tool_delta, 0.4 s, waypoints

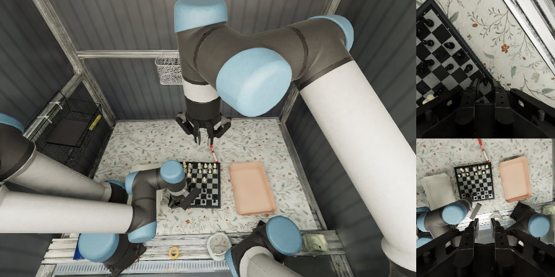R -13 371 298, 0 100 0, 99 0 -15, 22. L -122 814 290, 0 100 0, -62 0 -78, 22. Camera 876, 0 78 63, 100 1 0

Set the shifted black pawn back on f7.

R500500500500500500500 L500500511500500500501
